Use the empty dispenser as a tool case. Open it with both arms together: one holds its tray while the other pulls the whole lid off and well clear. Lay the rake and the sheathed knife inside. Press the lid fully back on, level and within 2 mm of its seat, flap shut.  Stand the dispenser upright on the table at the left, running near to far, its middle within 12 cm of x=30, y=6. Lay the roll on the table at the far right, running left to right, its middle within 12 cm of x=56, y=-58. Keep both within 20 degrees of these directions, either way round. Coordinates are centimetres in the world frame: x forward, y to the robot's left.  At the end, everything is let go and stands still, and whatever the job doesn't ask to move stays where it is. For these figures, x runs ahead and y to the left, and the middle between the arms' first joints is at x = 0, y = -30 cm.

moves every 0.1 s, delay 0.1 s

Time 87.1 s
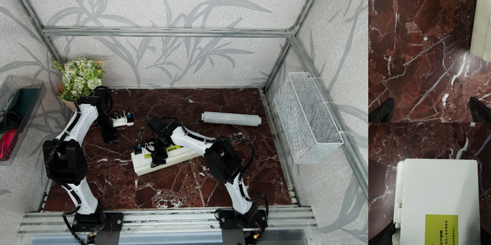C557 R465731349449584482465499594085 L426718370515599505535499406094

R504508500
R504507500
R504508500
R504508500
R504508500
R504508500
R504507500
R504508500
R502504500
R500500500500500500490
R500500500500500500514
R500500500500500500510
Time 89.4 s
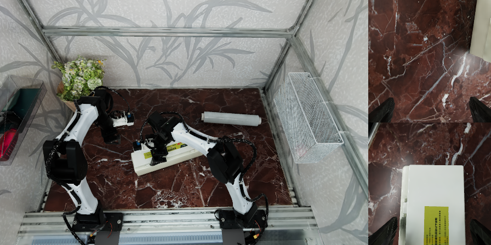C557 R467724350449584482466500594094 L427719370515599504535499406094

R533475493 L531496491
R530478491501498503500 L528494493502497499500
R533482489501497503500 L529495492502496499500
R540483487500497503500 L536495489502496499500
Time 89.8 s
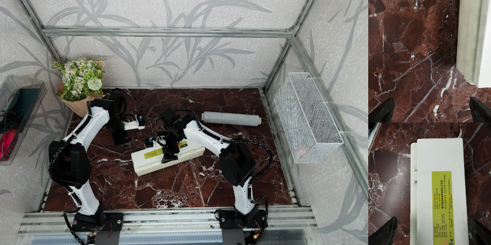C557 R480721350450585483468500595094 L439719367516599503532498405094

R529481491501497504500 L530495492502498499500
R529479493502497504500 L530495492502497499500
R532481490501496504500 L530495493501496499500
R540483486500496503500 L536496491501496499500
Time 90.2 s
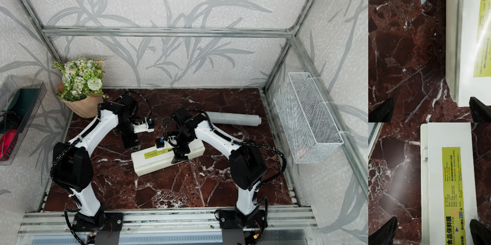C557 R491719350450585484468500595094 L450718363516599504532498405094

R530483488500497503500 L529496493501497500500
R530482489501497503500 L530496494502496499500
R532484488501496503500 L532496496502496499500
R540485485500496503500 L539496495503496499500
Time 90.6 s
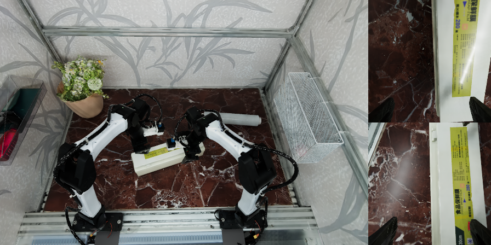C557 R502718350450585484468499595094 L461718359516599503532497405094

R531485487500497503500 L531496498502497499500
R531485487500496503500 L528499500502496499500
R532485485500496503500 L525504502501496500500
R537486483499496503500 L527507502501496500500
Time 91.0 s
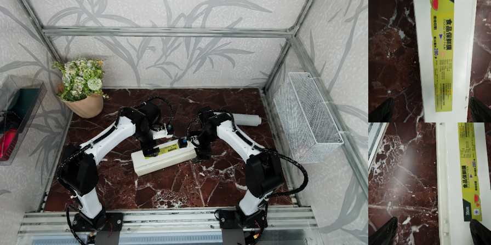C557 R513716349449585484468499595094 L471717356517598505532499405094

R530486485499497503500 L524506502
R524487485499496503500 L521505502
R519488484499495503500 L518503505502497500500
R518489483499496503500 L517504506502497500500
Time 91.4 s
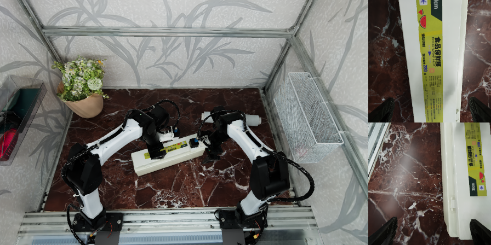C557 R524715349449585485469498595094 L477718354517598504532498405094

R517488485499497502500 L516504506
R513488486499497502500 L514504504
R510488486499497502500 L512503505
R509489487499497502500 L511503506
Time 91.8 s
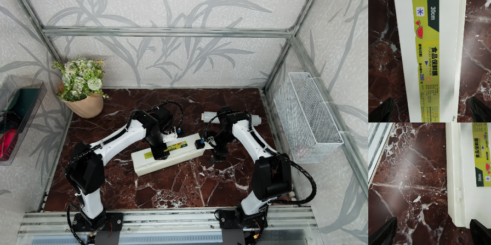C557 R529715348449584484467499594094 L481719353517598505533499406094

R509488488499498502500 L511503506
R508489488499498502500 L511504506
R508489488 L511504506
R505489488 L509503506
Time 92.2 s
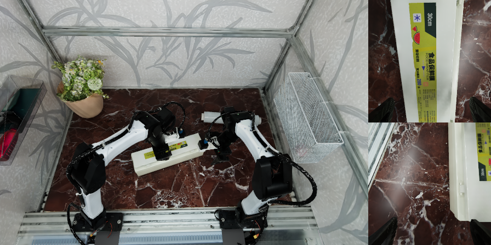C557 R532714348449584483466499594094 L483720353517598505534499406094

R502489488 L507502507
R500489488 L506502507
R499489489 L505502507
R499490489 L505502507
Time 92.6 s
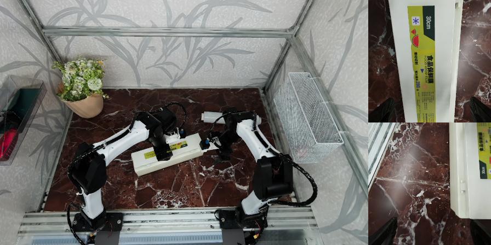C557 R533714348449584483466498594094 L483720353517598505534499406094

R499490490 L505502507
R499491491 L504502506
R499494494 L503501504
R499497497 L502500501
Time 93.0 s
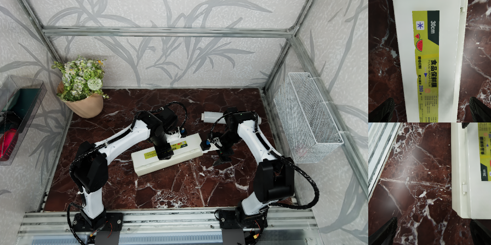C557 R533712345448584482465498594094 L484720354517598506535500406094

hold
hold
hold
hold
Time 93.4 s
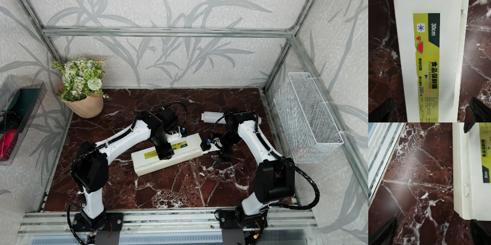C557 R533711344448583481465499594094 L485720355517598507535500406094

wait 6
L500503502500499499500
L500506503501499498500
L501509502
L501513498501500498500
L500516496
L499516496
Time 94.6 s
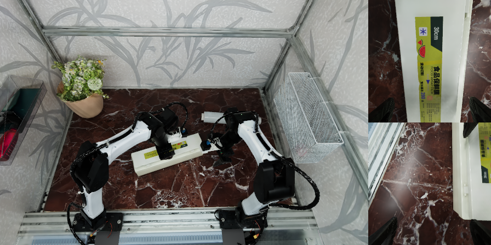C557 R533711345448583482465499594094 L485723355518598508535501406094

L500514498
L500513499
L500515499
L500518499
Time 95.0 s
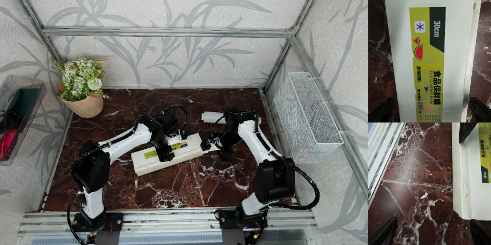C557 R533711345448583482465499594094 L485727355518598508535501406094

L499520499
L499521499
L499520498
L498518497
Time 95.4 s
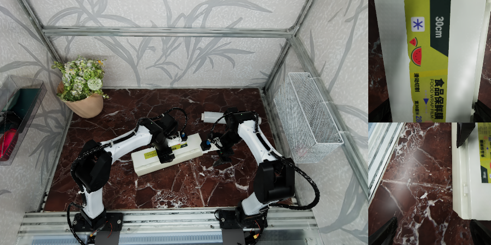C557 R533711345448583482465498594094 L486731355519598509535502406094

L497516497
L497516496498499501500
L496516496
L496516495
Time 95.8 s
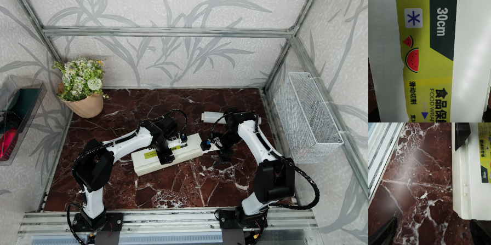C557 R533711345448583482465499594094 L486734355519598509535502407094

L495513495
L496510496
L496508496
L496507496
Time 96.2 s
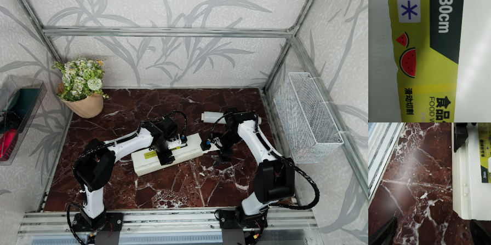C557 R533711345448583482465499594094 L486736355519598509536502407094

L496508495
L496508495
L496507496498500501460
L498504498498500501460
